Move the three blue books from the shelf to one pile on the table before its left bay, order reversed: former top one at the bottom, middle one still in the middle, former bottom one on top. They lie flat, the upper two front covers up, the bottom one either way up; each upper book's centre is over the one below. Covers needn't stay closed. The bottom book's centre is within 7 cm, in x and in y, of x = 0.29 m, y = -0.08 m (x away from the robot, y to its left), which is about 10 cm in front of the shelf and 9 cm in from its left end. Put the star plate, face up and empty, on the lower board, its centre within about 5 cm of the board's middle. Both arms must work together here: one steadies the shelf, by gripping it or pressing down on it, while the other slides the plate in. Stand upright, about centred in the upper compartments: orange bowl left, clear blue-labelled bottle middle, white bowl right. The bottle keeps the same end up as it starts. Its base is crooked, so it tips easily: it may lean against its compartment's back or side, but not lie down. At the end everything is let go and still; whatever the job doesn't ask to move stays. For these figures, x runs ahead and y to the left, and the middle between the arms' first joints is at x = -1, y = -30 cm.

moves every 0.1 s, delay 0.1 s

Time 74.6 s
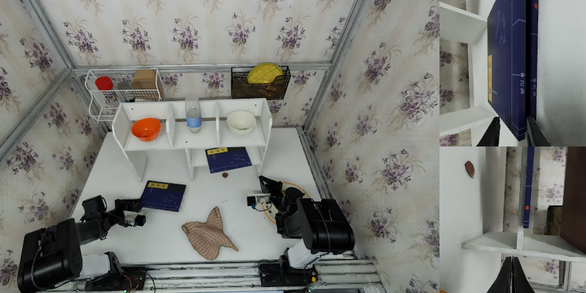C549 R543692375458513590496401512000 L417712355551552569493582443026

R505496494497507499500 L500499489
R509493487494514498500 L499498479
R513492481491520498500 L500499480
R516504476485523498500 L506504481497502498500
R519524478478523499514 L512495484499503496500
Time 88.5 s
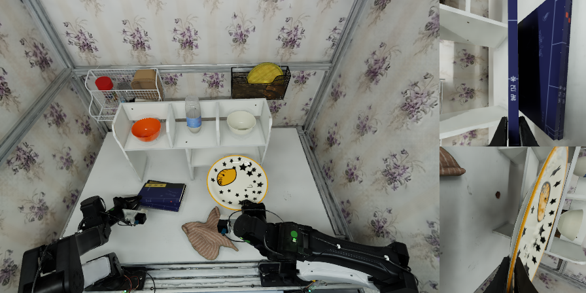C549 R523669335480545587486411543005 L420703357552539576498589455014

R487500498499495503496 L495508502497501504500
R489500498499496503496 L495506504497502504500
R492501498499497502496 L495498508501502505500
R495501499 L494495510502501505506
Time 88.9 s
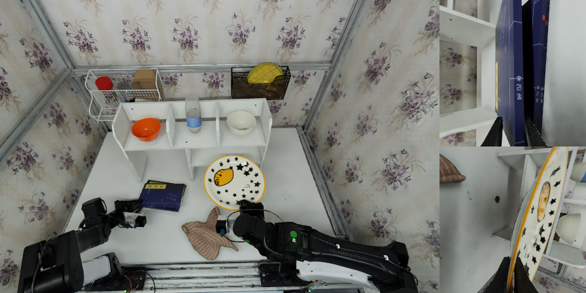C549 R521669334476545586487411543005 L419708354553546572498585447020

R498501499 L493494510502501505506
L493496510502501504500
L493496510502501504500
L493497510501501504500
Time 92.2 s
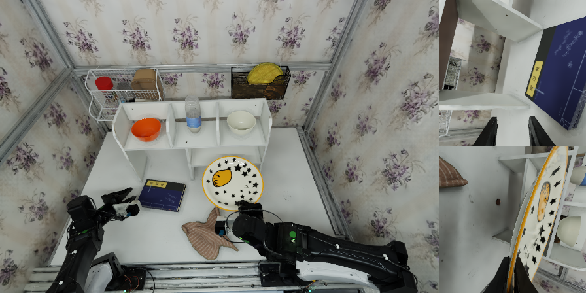C549 R519669334475546585487411544005 L416688355546532583520587455032

L487489514491476475500
L487487515493475475505
L486484517494475475505
L485481518497476475505
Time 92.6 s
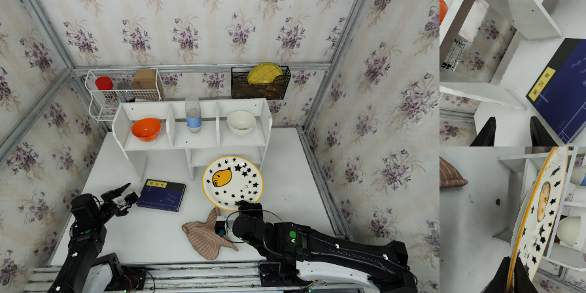C549 R519669334475546585487411544005 L416684359537530588549574454036

L482479519499476475500
L482480520501476475500
L483480520502477474500
L484481520503478474505
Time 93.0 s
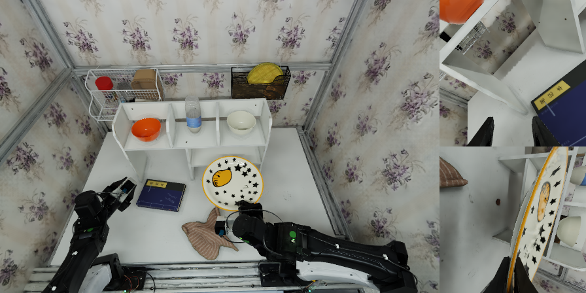C549 R519669334475546585487411544005 L414680363527525593572559463039

L483479520506478473505
L483477520508479474505
L483476520510479473500
R499512509497499499496 L483477519510480474500
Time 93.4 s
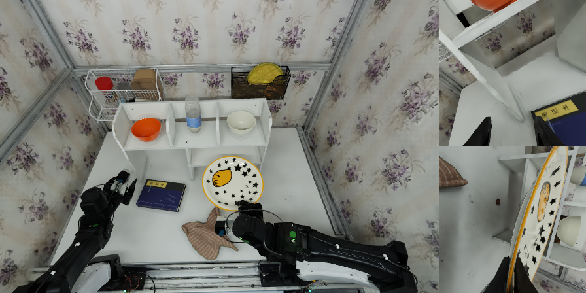C549 R519669334475546585487411544005 L412679369518521596589539475045

R498524518495498498496 L484478518510481475500
R496525518494497499496 L485479513509484480500
R490514510496494501496 L485477514510484480500
R484500502498492504496 L484476516511483478500
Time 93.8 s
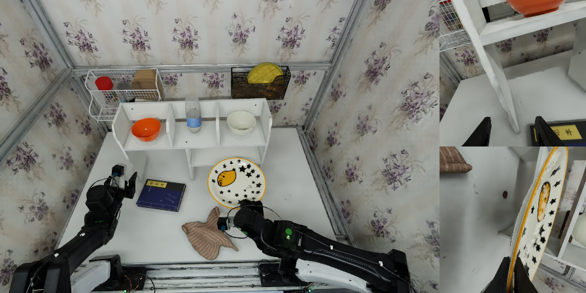C549 R523677339481551584484414548005 L411677373509515598597519488045

R484494500500493505496 L486481523509485481505
R489494500500495505496 L486485524508487486505
R491494500500496504496 L487485523508489491500
R492495500500497504496 L489485515507491494500
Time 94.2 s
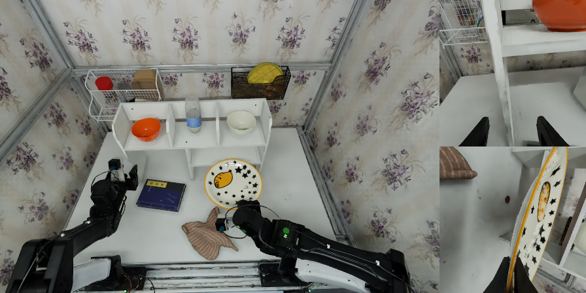C549 R520678339478552583482415549005 L409676380502511599600504497049

R493495500500497503496 L491486512507493496500
R495496500500498503496 L492488510506494497500
R497497500 L493492511504495498500
R499497501 L494493510504496499500
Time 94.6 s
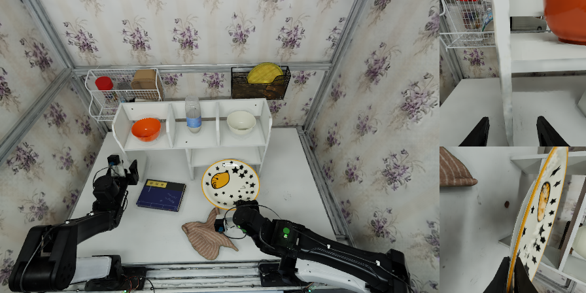C549 R518677338474552582482414549005 L408674385500508600600501500049

R501498501 L494493509504496499500
L494494509503496499500
L493494509503495499500
L493493506503495499500
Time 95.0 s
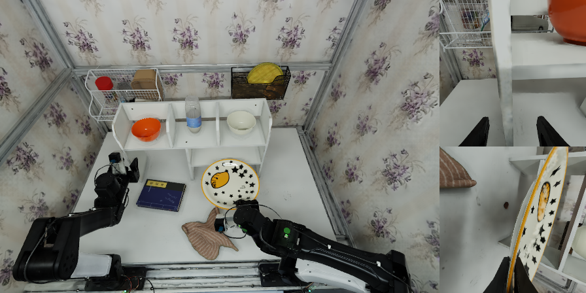C549 R518677339473551582483414549005 L408674388500508600600501500049

L493494503503495499500
L494495501503496499500
L494495501503496499500
L494496501502496499500
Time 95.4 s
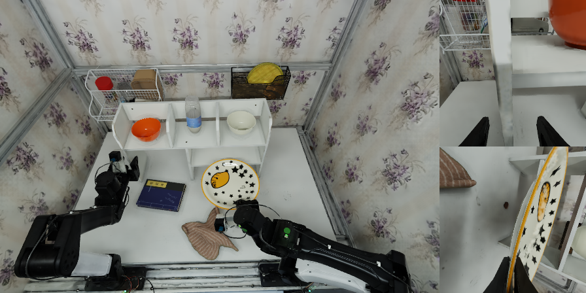C549 R518677339473551582483414549005 L408674389500507600600501500049

L493496500502495499500
L494496500502496499460
L496497500502497499460
L498498500501498500469
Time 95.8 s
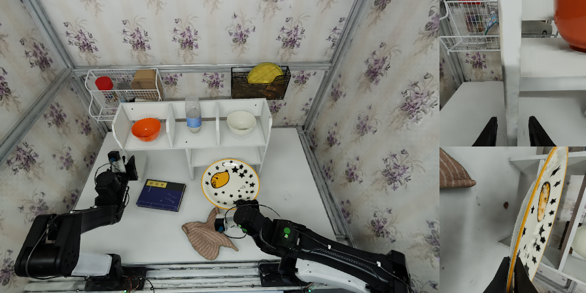C549 R518677339473551582483414549005 L407673389497505600600500503021

L499500500500499500490
L499500500500499500491
L499500500500499500491
hold
hold
